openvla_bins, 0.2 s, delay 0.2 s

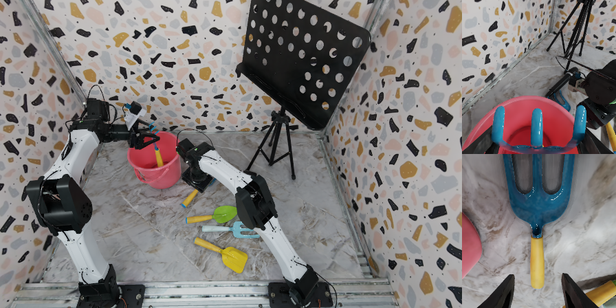R -142 134 946, -19 56 81, 83 53 -18, 50. L -288 -79 859, 82 -5 58, 48 60 -64, 73. Camera 881, 1 -64 -76

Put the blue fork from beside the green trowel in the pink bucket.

127 131 133 128 128 128 139 134 134 137 125 126 133 89
